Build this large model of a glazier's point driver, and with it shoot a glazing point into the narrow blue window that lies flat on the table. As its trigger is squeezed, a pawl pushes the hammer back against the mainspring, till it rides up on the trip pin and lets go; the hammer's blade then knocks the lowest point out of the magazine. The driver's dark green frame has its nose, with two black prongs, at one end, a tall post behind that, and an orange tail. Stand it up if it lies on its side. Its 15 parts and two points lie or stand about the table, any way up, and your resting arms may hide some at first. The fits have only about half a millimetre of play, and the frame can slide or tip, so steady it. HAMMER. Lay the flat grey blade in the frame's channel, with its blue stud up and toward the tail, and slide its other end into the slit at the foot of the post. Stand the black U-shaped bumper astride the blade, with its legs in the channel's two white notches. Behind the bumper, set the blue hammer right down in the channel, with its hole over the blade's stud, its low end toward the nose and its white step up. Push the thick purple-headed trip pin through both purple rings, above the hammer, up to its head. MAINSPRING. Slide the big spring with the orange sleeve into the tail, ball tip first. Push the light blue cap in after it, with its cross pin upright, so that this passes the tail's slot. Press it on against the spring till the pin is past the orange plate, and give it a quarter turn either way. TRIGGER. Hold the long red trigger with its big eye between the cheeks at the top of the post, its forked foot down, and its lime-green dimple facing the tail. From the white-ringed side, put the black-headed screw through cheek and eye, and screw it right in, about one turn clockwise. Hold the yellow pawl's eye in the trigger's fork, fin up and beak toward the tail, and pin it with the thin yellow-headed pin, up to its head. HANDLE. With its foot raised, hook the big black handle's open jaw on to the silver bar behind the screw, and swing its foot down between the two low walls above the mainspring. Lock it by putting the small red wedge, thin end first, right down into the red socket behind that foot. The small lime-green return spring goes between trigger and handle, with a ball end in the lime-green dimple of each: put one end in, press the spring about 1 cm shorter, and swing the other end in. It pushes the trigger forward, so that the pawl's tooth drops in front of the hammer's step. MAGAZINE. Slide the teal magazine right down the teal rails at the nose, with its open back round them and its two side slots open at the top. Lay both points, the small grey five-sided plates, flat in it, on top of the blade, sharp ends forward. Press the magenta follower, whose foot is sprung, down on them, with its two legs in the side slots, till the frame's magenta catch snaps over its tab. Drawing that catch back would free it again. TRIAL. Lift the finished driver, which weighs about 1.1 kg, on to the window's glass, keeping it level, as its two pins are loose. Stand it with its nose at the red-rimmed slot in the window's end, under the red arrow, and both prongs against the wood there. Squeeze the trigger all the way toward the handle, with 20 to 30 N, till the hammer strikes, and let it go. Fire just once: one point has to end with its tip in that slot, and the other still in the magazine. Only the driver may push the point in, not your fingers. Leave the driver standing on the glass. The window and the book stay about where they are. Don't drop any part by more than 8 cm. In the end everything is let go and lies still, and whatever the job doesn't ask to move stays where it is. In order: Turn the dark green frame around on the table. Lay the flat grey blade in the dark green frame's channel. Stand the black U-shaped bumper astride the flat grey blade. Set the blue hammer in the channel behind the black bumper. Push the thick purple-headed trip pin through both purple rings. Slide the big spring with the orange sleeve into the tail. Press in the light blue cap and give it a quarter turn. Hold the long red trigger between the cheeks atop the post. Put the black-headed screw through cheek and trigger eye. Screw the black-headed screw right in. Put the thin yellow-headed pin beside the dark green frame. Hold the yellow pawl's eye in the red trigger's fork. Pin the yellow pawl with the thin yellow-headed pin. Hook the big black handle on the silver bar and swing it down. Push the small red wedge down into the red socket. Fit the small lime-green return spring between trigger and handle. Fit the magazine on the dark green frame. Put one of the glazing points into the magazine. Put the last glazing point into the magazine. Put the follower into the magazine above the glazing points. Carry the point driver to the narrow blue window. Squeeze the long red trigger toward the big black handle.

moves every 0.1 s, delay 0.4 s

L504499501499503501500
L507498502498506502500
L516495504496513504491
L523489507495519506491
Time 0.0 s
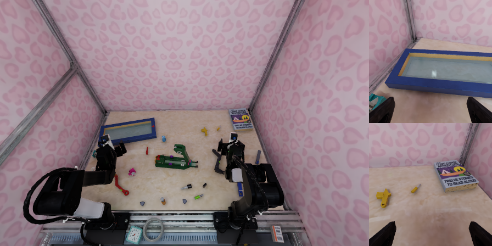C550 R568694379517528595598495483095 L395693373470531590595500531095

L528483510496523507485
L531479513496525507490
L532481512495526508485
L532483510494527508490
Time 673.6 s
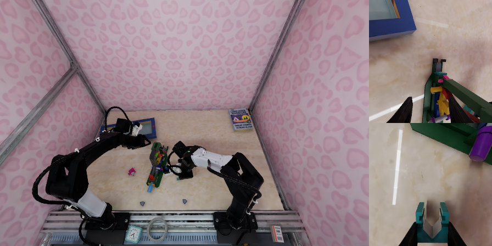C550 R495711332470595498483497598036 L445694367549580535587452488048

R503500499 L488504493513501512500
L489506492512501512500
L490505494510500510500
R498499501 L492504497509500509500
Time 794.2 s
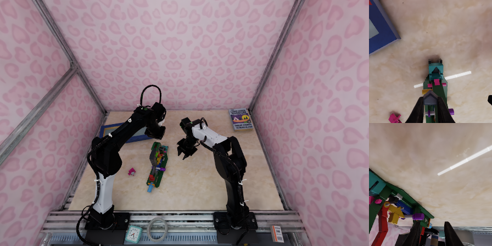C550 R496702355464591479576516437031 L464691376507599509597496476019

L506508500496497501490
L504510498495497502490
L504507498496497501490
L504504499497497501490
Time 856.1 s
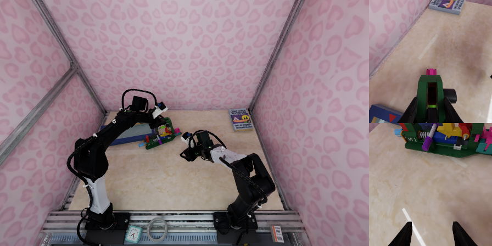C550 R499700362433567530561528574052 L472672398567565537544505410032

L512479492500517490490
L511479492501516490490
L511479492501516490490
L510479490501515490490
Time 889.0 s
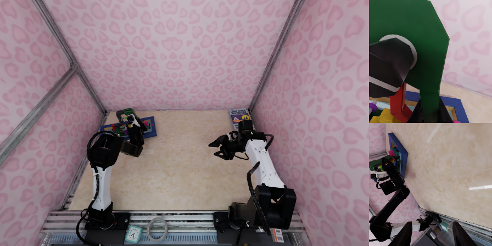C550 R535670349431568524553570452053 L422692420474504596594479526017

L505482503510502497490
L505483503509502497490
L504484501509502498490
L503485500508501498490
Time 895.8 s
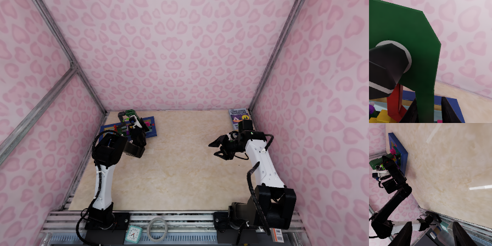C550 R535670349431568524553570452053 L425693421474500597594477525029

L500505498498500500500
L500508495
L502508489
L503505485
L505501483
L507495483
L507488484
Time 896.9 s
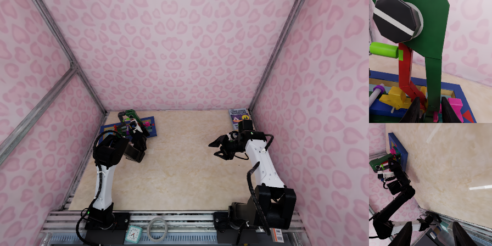C550 R535670349431568524553570452053 L426700414474505597594480526029

L480480484497500514524
L474480491495500516540
L471481499496501515529
L474485503496501513515
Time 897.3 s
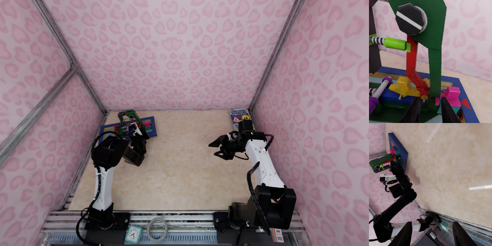C550 R535670349431568524553570452053 L425699408474506596595483526040

L481493502494502512500
L488496502494503510500
L492495502495503508512
L492493502496502506512
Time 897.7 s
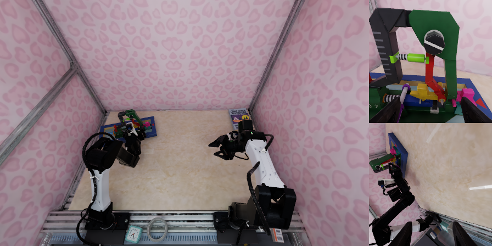C550 R535670349431568524553570452053 L418695406472506596596495528080

L492493502497502505506
L491492503498502505500
L490492503498501505500
L492492503498501504500
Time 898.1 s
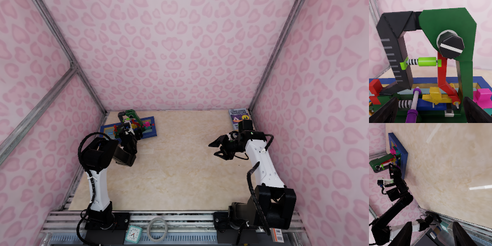C550 R535670349431568524553570452053 L412695406472508596596505528091

L495491502499501503500
L498490502
L499489502
L499489502
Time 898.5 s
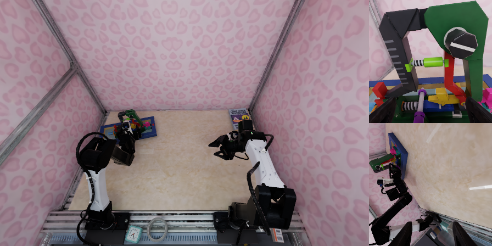C550 R535670349431568524553570452053 L409696407472509595596510527091

L499489502
L499490502
L499494502
L500498501
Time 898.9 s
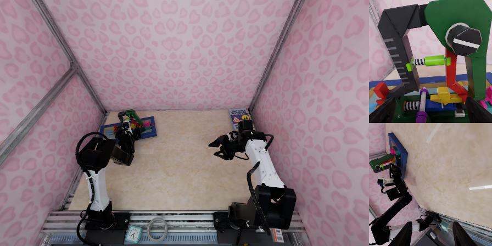C550 R535670349431568524553570452053 L409696407472510596596511527091

hold
hold
L500498501
L500497501
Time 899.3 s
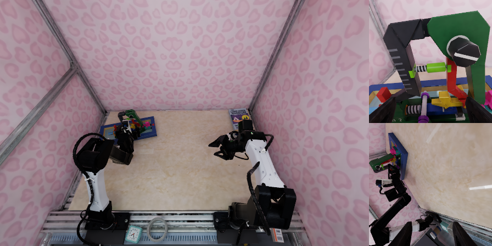C550 R535670349431568524553570452053 L409694407473509596596512526091

L500497501
L500498501
L500498501
hold
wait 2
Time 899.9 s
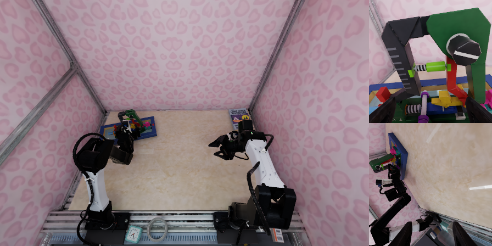C550 R535670349431568524553570452053 L409694407473509596596512526091

hold
L499499503
L499499506
L499500506
L498503507
L498507507
L498509506497500501500
L499511503496500501500
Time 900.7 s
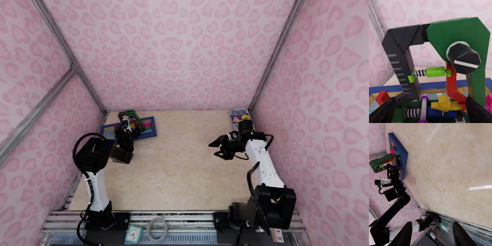C550 R535670349431568524553570452053 L409691409473507596596511527091

L500514501496500501500
L500515500496500501500
L500513500496500501500
L500514500496500501500
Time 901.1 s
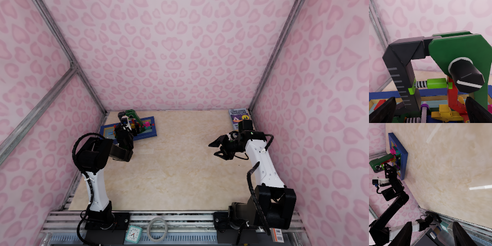C550 R535670349431568524553570452053 L408689411472506596596510527091

L500513500497500500500
L500511500
L500509500
L500505500
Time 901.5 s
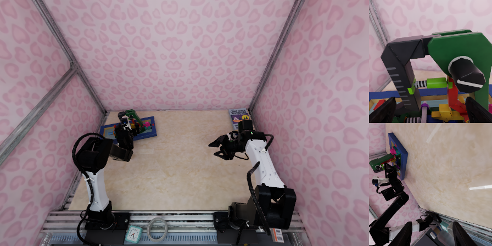C550 R535670349431568524553570452053 L408690411472507596596511527091

hold
hold
hold
hold
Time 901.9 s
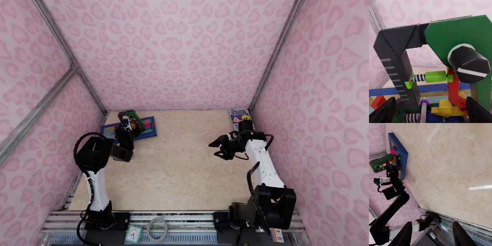C550 R535670349431568524553570452053 L408693411472509596596512527091

L499500503
L498500506
L497500508
L497501509
L498502506
L499503506
L498503506
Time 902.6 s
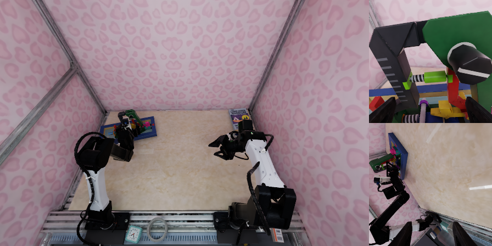C550 R535670349431568524553570452053 L408693412472508596596512527091

L498503505
L497503505498500500500
L497503506
L498502505
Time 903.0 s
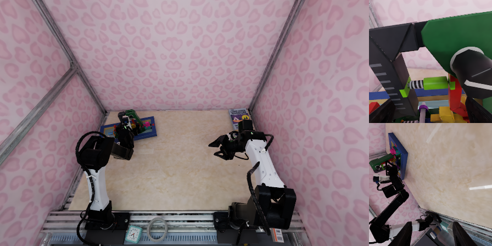C550 R535670349431568524553570452053 L408693414472508596596512527091

L499502503
L500503500
L500503500
hold
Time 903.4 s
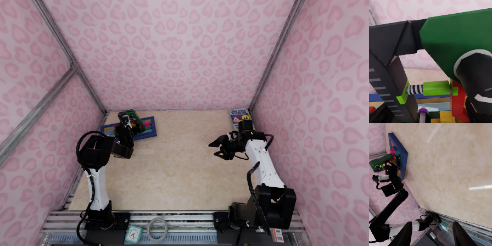C550 R535670349431568524553570452053 L407693416472509596596512527091

hold
hold
hold
hold
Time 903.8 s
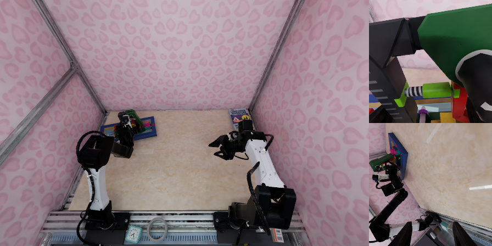C550 R535670349431568524553570452053 L407694416472510596596512526091

L500499500501500500494
L500499500501500500494
L500499500501500500491
L499499500501500500494
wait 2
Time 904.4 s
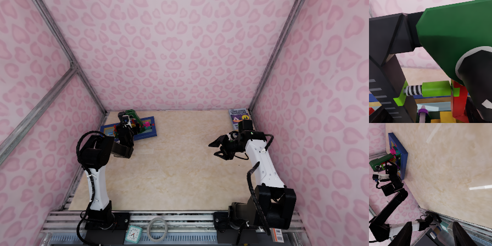C550 R535670349431568524553570452053 L407694416473510596596512526087

hold
hold
hold
hold
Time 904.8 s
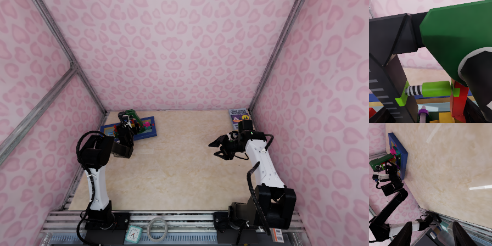C550 R535670349431568524553570452053 L406694416472510596596512527083

hold
hold
L503500500
L506500501500501501500
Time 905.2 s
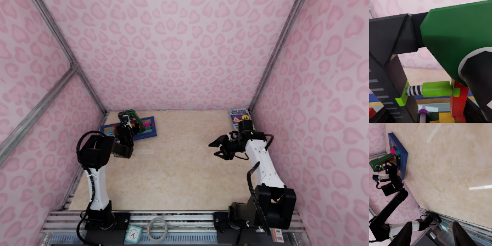C550 R535670349431568524553570452053 L406694416472509596596512527083

L507500502
L508499502
L506499502
L505500502
L505500502
L505500502
L505500502
L505500502
L505500502
L505500501
L505500501
L504500501
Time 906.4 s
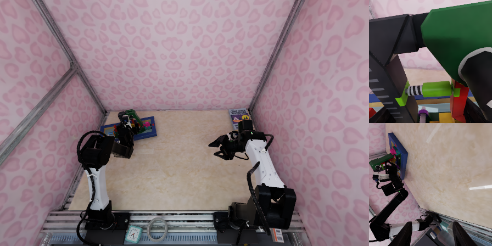C550 R535670349431568524553570452053 L406694417472509596596511527083

L504500501
L504500501
L503500501
L503500501
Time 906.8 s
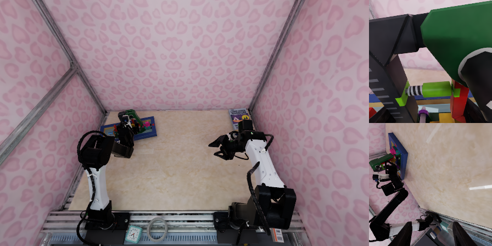C550 R535670349431568524553570452053 L406694417471509595595511528083

L503500501
L503500500
L503500500
L503500500
L503500500
L503500500
L503500500
L503500500
L505500501
L506500501
L506500501
L505500501
L505500501
L505500501
L505500501
L505500500
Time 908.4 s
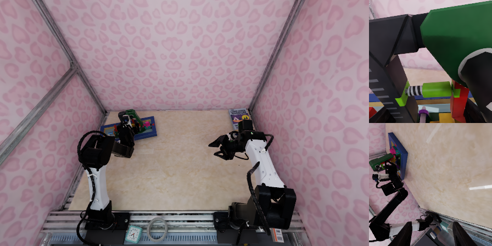C550 R535670349431568524553570452053 L407694417471509595595512528083

L504500500
L504500500
L504500500
L504500500
L504500500
L504500500
L504500500
L501500500
L498500500
hold
L498500500499502500494
L498500499499502500494
L498500499500502500494
L498500499500502500494
L498500499500502500494
L498500499500502500493
